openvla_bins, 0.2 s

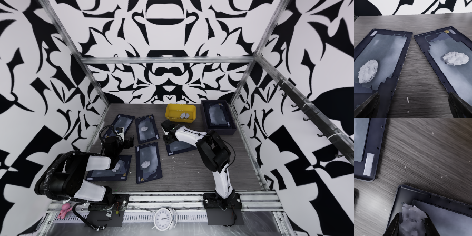R -58 153 869, -22 31 92, 85 -40 34, 32. L -358 134 846, 2 -40 92, 100 4 0, 94. Camera 801, 1 -62 -78

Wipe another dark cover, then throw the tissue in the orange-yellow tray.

138 129 131 128 129 128 0 128 128 128 128 128 128 255
